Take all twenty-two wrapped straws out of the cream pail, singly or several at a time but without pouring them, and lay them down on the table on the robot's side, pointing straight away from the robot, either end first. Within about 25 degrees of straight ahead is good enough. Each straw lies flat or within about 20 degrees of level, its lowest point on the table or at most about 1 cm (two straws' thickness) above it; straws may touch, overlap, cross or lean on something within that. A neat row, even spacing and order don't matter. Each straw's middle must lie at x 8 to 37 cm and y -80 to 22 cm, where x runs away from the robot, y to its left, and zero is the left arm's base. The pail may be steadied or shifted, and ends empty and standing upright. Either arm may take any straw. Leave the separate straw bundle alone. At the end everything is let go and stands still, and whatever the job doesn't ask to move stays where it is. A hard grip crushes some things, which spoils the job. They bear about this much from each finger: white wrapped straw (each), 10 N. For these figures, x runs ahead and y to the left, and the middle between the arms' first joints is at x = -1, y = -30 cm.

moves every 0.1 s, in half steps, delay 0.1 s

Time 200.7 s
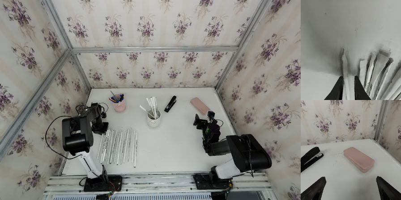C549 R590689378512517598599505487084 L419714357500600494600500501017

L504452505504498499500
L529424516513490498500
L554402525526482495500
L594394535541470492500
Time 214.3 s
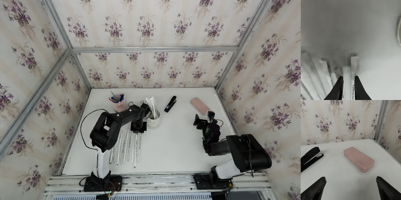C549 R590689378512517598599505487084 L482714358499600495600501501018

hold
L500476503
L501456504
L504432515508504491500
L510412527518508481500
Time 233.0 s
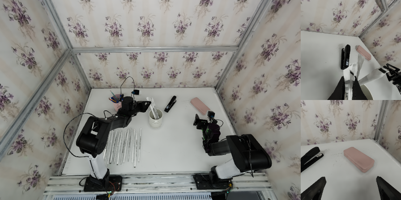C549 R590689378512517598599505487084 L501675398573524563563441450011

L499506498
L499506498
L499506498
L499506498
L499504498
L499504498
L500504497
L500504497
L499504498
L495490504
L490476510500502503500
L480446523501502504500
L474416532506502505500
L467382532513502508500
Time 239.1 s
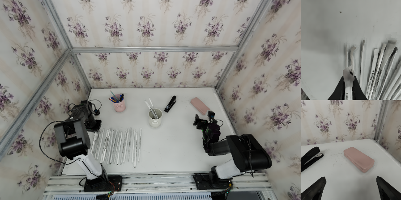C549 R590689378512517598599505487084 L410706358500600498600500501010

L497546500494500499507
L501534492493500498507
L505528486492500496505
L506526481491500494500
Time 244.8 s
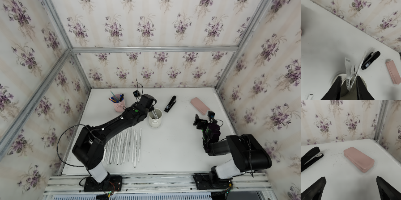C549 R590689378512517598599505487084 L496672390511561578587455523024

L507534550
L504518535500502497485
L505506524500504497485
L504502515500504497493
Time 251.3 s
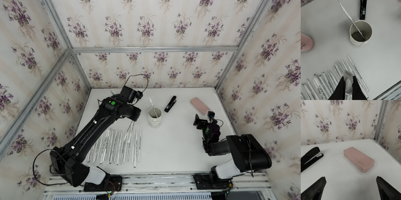C549 R590689378512517598599505487084 L479658361526587543587498451010

L362570478467476510500
L362574476467478510500
L363570477469478508500
L363572477469478508500
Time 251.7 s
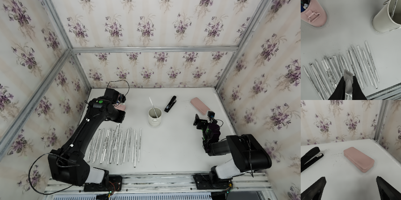C549 R590689378512517598599505487084 L455669359515594531595496468010

L363576480466480508500
L364584479462480509500
L363584480462480509500
L362582478463478510500
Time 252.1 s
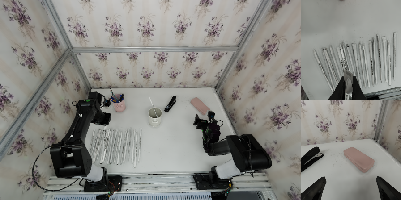C549 R590689378512517598599505487084 L432680358507598518599496484010

L364580479466480511500
L370578482467480512500
L398580497476486511500
L422582509484490509500
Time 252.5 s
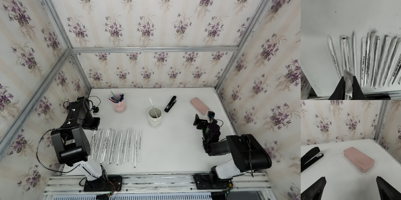C549 R590689378512517598599505487084 L411695355503600500600497498010

L454584515493496508500
L472586516496498505500
L484576509
L486562508
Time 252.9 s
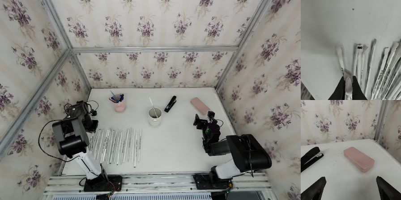C549 R590689378512517598599505487084 L405707357501600496600499501010

L489538506498498504508
L490522500498498504508
L494514495497498502505
L494512489493498500500
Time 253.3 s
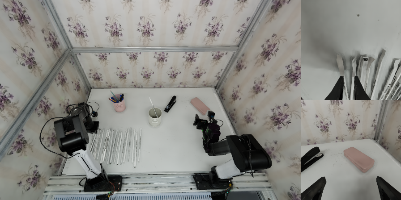C549 R590689378512517598599505487084 L404712359500600498600500501017

L495510486493498500500
L495510486493498500500
L498510487493498500500
L500508490494498499500
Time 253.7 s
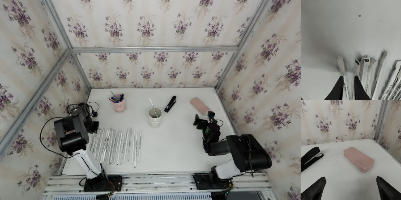C549 R590689378512517598599505487084 L404713359499600498600501501017

L501506492
L501502492
L501500494
L501500494
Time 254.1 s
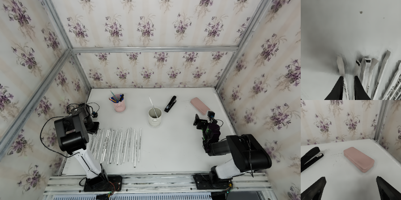C549 R590689378512517598599505487084 L404714358499600496600501500017

hold
hold
L500478500
L503456500
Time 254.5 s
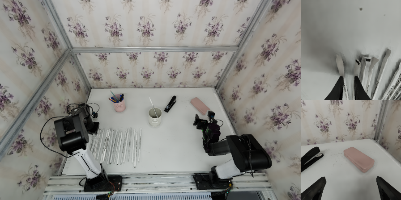C549 R590689378512517598599505487084 L404714357500600495600500501017

L524428512510498497500
L540402527522494496500
L576386541541490494500
L609382556553488491500
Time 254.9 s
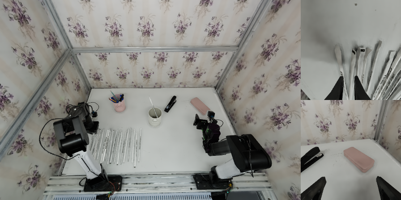C549 R590689378512517598599505487084 L406707357501600496600500503017

L635388561559486486500
L644402562561482482500
L643410568564478479500
L641410572566476478500
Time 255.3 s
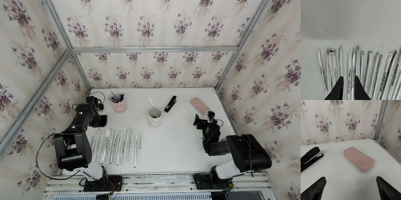C549 R590689378512517598599505487084 L427692362504598521600495506017

L639414579564476479500
L637420583562478479500
L634432582557478483500
L631440582554476485500
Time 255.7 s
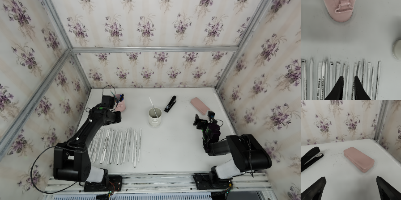C549 R590689378512517598599505487084 L451684369510590543599485508017

L631440582554476485506
L631446585551476485506
L629444586551476485506
L631434589554476482500
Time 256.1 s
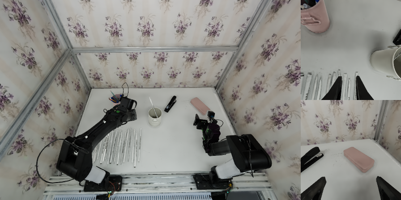C549 R590689378512517598599505487084 L473683376510581557598481510023

L634420590558478481500
L633416588557478480500
L615420577553480481500
L596424565546482481500
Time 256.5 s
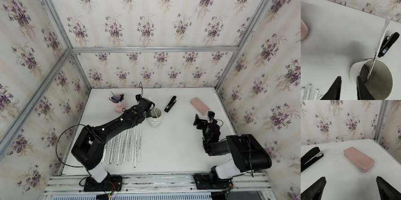C549 R590689378512517598599505487084 L494681385509570571596476511025

L556432548537484482500
L530438537529488486500
L516444528523492488500
L515450524519494488500
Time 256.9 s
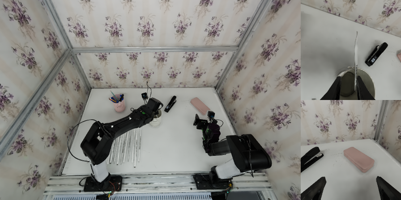C549 R590689378512517598599505487084 L501678389507562578595472514025

L516452521517496490500
L517454520517498490500
L515460516514498492500
L512474509509500496500
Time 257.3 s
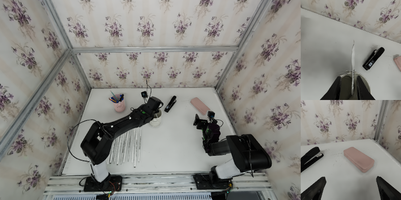C549 R590689378512517598599505487084 L502675391507558581594469514025

L510486503
L504496499
hold
hold
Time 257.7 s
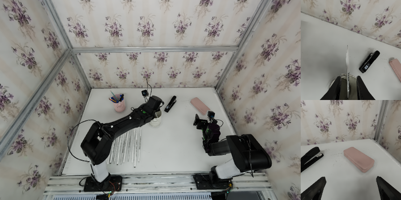C549 R590689378512517598599505487084 L503672392508555583593466513025

hold
L500510510
L500518520
L501528534
L502534546
L499530548
L502522546
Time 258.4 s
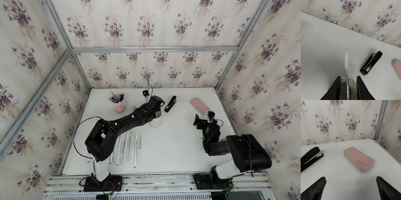C549 R590689378512517598599505487084 L504677397506555583593467514025

L504510529500504497482
L505500516500506497482
L503498508500506497492
L502498506
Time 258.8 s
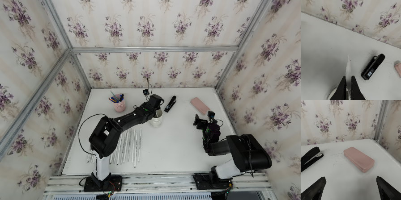C549 R590689378512517598599505487084 L505679401507555583593467514006

L499500506
L496500505
L498502504
hold
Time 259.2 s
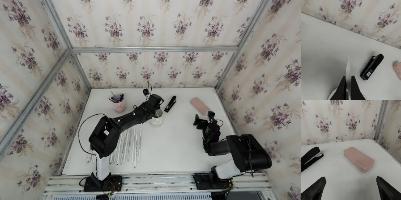C549 R590689378512517598599505487084 L505679401508555583593466513006

hold
hold
hold
hold
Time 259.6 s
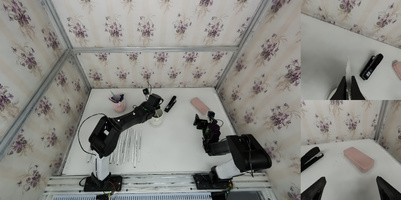C549 R590689378512517598599505487084 L505678402509555583593466512006

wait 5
L492486503
L486470508
L474436519502498503500
L467402530504500505500
L460370537506500505500
L455358536505502506500
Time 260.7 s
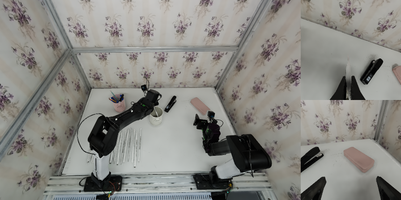C549 R590689378512517598599505487084 L501671406507554584593466513006

L450356533500504507500
L446360531496504508500
L445378513490510510500
L447410499484514515500
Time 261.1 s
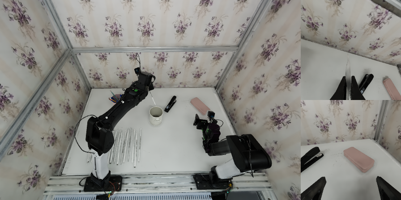C549 R590689378512517598599505487084 L493642416507546588592464512006

L455460446474528525500
L463486403468542531500
L484520358465556536500
L501516327470566537500
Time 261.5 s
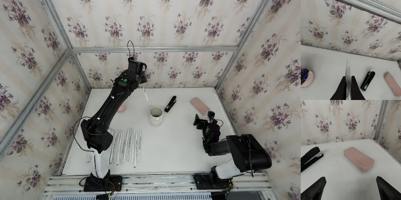C549 R590689378512517598599505487084 L485632412512554583596473504006

L526530318475572536500
L547546323478574537500
L566570331476576535500
L571584337475576536500
